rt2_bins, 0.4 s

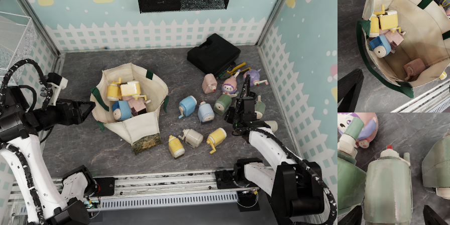R 267 -338 59, 63 -23 -74, -40 -92 -6, 72. L 205 257 302, 65 -56 -52, -38 -83 42, 94. Camera -158 1 873, 49 -3 -87, -6 -100 0

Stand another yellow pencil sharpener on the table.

0 114 133 149 128 129 128 59 128 128 128 128 128 128 0
